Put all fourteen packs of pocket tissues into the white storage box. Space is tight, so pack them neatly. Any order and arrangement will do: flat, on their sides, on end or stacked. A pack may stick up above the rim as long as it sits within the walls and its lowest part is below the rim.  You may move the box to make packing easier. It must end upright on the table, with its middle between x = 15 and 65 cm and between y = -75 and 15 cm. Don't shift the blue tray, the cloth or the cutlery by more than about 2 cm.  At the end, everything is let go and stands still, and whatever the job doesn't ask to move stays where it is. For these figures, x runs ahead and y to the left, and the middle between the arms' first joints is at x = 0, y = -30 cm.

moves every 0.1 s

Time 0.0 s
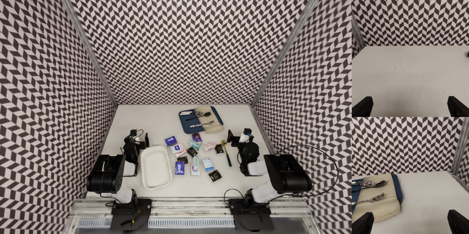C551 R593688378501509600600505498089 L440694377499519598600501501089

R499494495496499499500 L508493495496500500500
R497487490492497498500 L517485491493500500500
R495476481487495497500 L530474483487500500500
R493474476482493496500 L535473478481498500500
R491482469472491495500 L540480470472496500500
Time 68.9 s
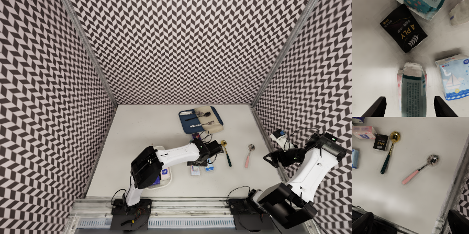C551 R615667328479588543592503538089 L526705335499597523600501498057

L503520500
L500519499
L499515499
L498512499
L498509499
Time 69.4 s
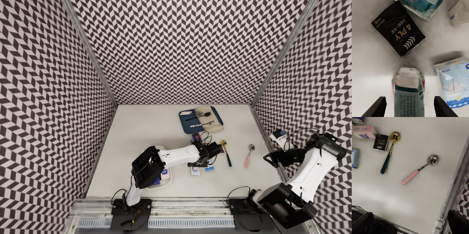C551 R615667328479588543592503538089 L527709335501597524600499498057

L497508498
L496508498
L496508497
L496507498
L498505498
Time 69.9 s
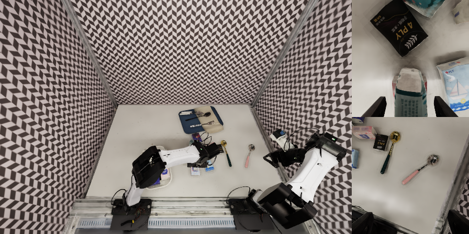C551 R615667328479588543592503538089 L527711335500597524600500498057

L499502499499500500460
L500500500499500499460
L500500500500500499472
L500499500500500499491
L500499500499500499492
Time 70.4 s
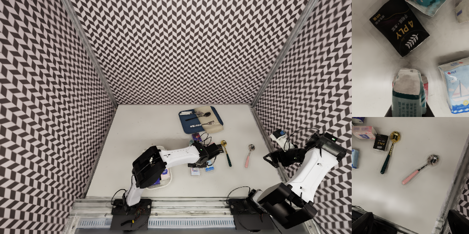C551 R615667328479588543592503538089 L527712335500597524600500498019

L500498500499500499492
L499471499499501500490
L498444498500502500490
L483433494500511499490
L466432489501520499490
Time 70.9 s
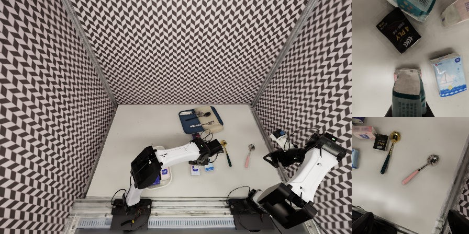C551 R615667328479588543592503538089 L526700334503597523600499493019

L438449478500535501490
L423467474500545502490
L415485472500553503490
L420491472501559500490
L426493472501563499490
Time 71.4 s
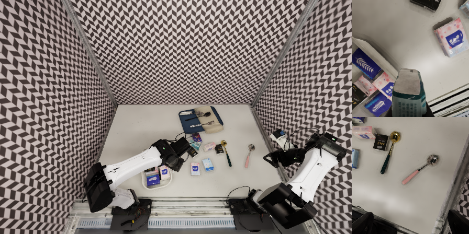C551 R615667328479588543592503538089 L496690325511598518587500451019

L428495471501565498490
L434501471501564499490
L438509470501562499490
L459520474500550499490
L477527479500540498490
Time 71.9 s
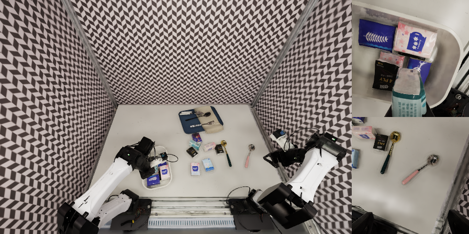C551 R615667328479588543592503538089 L465694315518598507541499409019

L494519486500528497490
L503507495502518496490
L507496502504510495490
L507495503504506495490
L506496502503504496490
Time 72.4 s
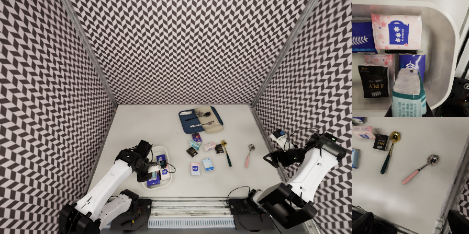C551 R615667328479588543592503538089 L464699312520598503523498403019

L505496502502503496490
L504497501501502497490
L503498501
L502498501
L501498501
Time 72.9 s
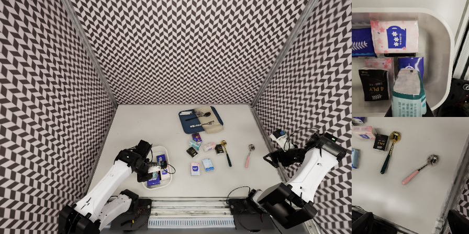C551 R615667328479588543592503538089 L465698312522597503520498402019

hold
hold
hold
hold
hold
L500499501
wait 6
L500506499
L500513497501499500490
L500521496
L499528495
L499528497
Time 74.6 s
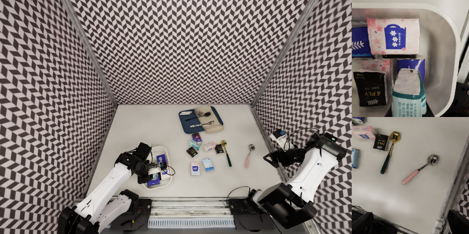C551 R615667328479588543592503538089 L465702312523597505521500402019

L500525499
L500520500
L499517499
L499514498
L498512497
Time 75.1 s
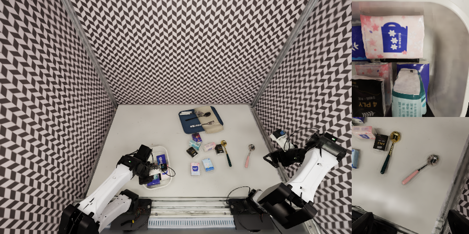C551 R615667328479588543592503538089 L465707313524597506521501402019

L498510496
L498509496
L498509495497500502490
L497509494497500502490
L497507495
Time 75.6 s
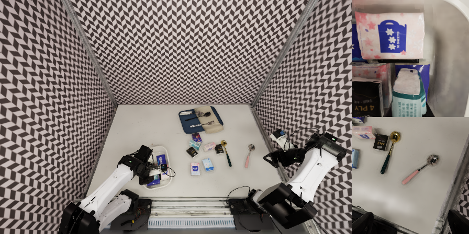C551 R615667328479588543592503538089 L465708312524597505522500402019

L498504497
L499502499500500501523
L499501499500500501523
L499501499500500501516
L499500500
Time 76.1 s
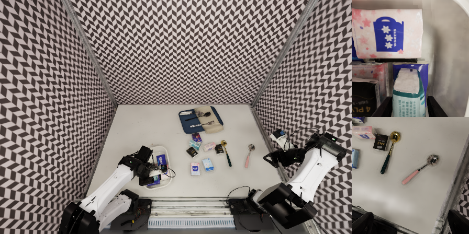C551 R615667328479588543592503538089 L465709312523597504522499402040

hold
hold
L502478500500499500500
L505456501500497500500
L524450508500486501506
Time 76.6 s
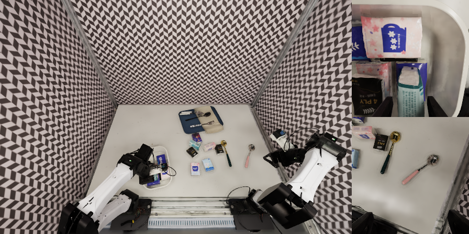C551 R615667328479588543592503538089 L467702313523597507523501403042

L539456510499474502506
L555477511495459505511
L563489518493446506508
L570494526495437506512
L575493532499433504508
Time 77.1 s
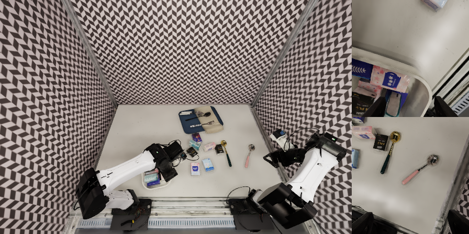C551 R615667328479588543592503538089 L489696315511599505554498416057

L578490533501432501512
L578492531500433501508
L568500526499438501510
L557507521497443502506
L532518512497457503500
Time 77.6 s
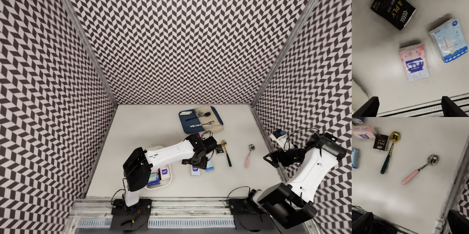C551 R615667328479588543592503538089 L525697328505600508598497479074

L515524507498470503500
L500518503499482503500
L499509503501490502500
L498505503501495502500
L498504503501498502500
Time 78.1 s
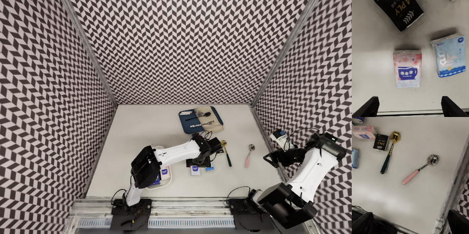C551 R615667328479588543592503538089 L527701328503600507600497498074

L497504503501499503500
L497504503501499503500
L497504503
L498502502
L498500501
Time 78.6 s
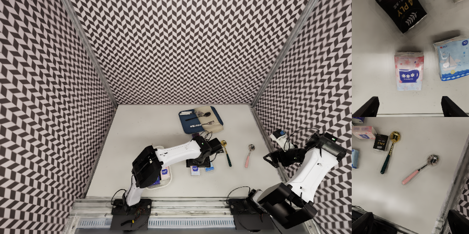C551 R615667328479588543592503538089 L527702329501600508600499499074

hold
hold
hold
hold
hold
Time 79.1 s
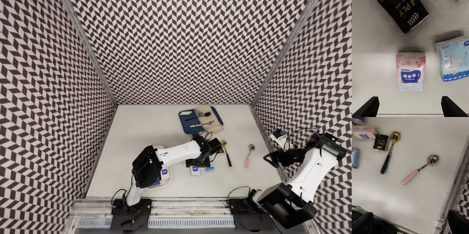C551 R615667328479588543592503538089 L526702329500600508600500499074

hold
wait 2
L502518500
L502537499
L502546499
L503545500
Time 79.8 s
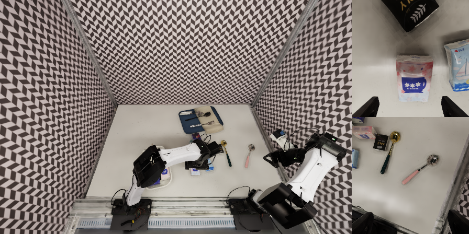C551 R615667328479588543592503538089 L525711328498600507600502499074

L506533502
L507525502501500496500
L506519502501500497500
L504518501
L502515500
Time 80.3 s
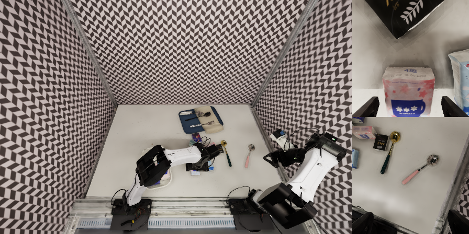C551 R615667328479588543592503538089 L527718329500600508600500499074

L500512499
L499509499
L499508498
L498508498
L497508498
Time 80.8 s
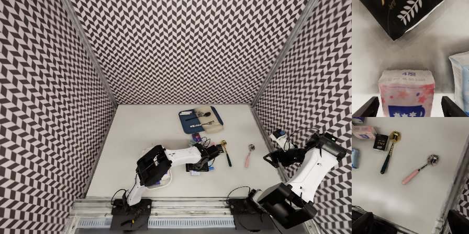C551 R615667328479588543592503538089 L527719329500600508600500499074

L499506498
L501503499
L502501499500500499460
L502500499500500499460
L501500499500500500479
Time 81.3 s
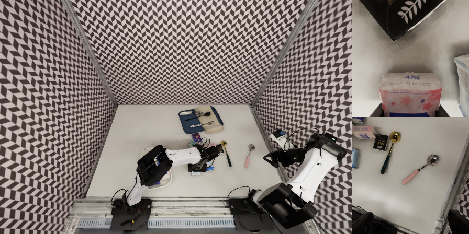C551 R615667328479588543592503538089 L527721329500600508600500499043

L501499499500500500492
L501499499500500500492
L501499499500500500492
L500471499
L499444500
L491428503500506499490
L480422504500511498490
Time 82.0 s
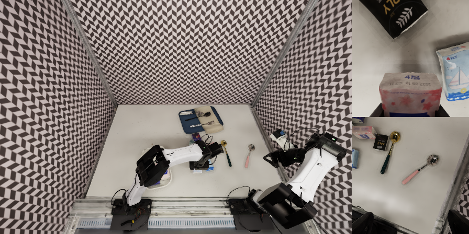C551 R615667328479588543592503538089 L528710329501600508600500497043

L453434505500523500490
L435447509499533501490
L420467512499543502490
L414480511498550502490
L416489510498556501490
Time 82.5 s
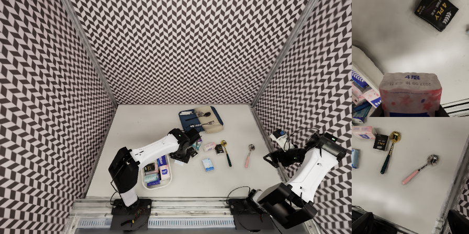C551 R615667328479588543592503538089 L501695335502600507592501462043

L420491511499559499490
L423492512500562497490
L424493512500564496490
L432499510500561496490
L437506507500559496490
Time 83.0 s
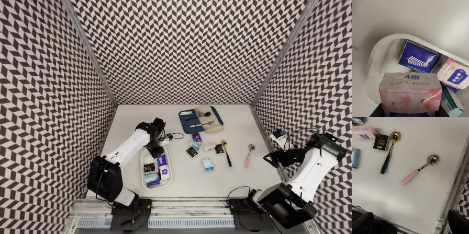C551 R615667328479588543592503538089 L470694341503600503560501420043

L458516502501548496490
L479522500502537495490
L498514501504525494490
L505503504505515494490
L506496507505508494490
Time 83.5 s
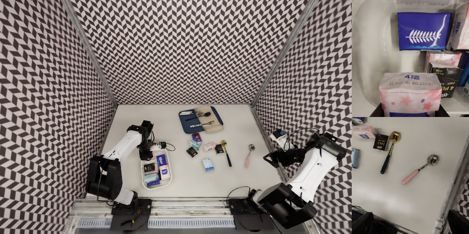C551 R615667328479588543592503538089 L457702341503600498525497403043

L505495504503505495490
L505495503503503495490
L504495502502502495490
L504495502502501496490
L503496501502501497490
